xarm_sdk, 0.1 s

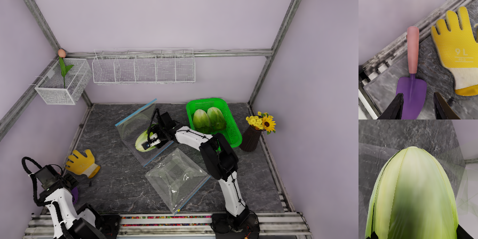R 391 90 104, 25 68 -69, 59 45 67, 68. L 149 468 85, 37 44 -82, 77 -63 1, 41. Camera -127 -65 894, 63 0 -77, -1 -100 -1
right.set_servo_cartesian([391.2, 90.2, 104.4, 135.7, -16.7, 143.3])
right.set_gripper_position(627)
left.set_servo_cartesian([149.2, 467.9, 84.9, 179.6, -34.9, 50.9])
left.set_gripper_position(379)

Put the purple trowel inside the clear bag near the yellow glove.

right.set_servo_cartesian([397.2, 91.1, 137.5, 130.8, -15.8, 144.6])
right.set_gripper_position(251)
left.set_servo_cartesian([149.2, 468.6, 86.8, 179.9, -35.4, 51.0])
left.set_gripper_position(383)
